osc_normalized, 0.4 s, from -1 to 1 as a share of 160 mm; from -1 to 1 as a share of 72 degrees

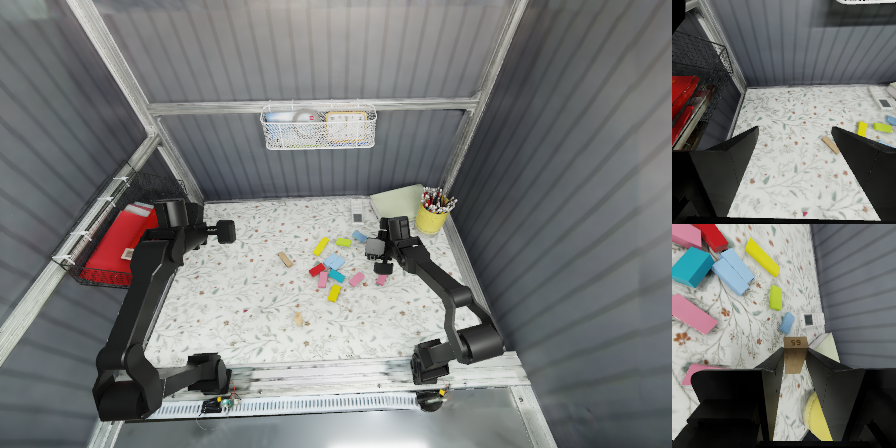R 388 -210 141, 68 25 -69, 73 -17 66, 21. L 355 307 308, 79 1 -61, 0 -100 -2, 86. Camera -129 -53 892, 63 -1 -78, -4 -100 -2

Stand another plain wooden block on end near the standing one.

[-0.125, 0.313, -0.071, 0.112, 0.019, 0.026, 0.64, 0.000, 0.000, 0.000, 0.000, 0.000, 0.000, -1.00]
